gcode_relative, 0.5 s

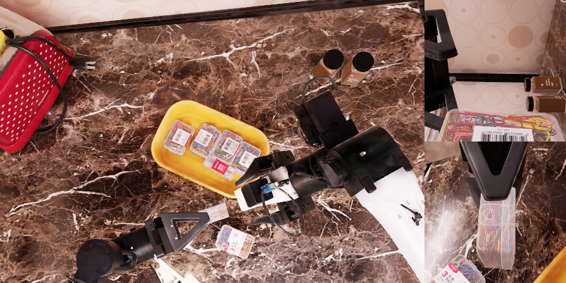R 280 -50 245, -21 76 -62, 97 26 -1, 60. L 257 37 199, 26 -96 -1, -2 1 -100, 68. Camera 232 16 951, 22 -2 -98, -11 -99 -1

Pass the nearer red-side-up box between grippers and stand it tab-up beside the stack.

T1 G91 G1 X-5.2 Y24.7 Z-18.3 A0.1 B-0.1 C0.0 S60.4
T2 G91 G1 X0.0 Y0.0 Z0.0 A0.0 B0.0 C0.0 S57.8
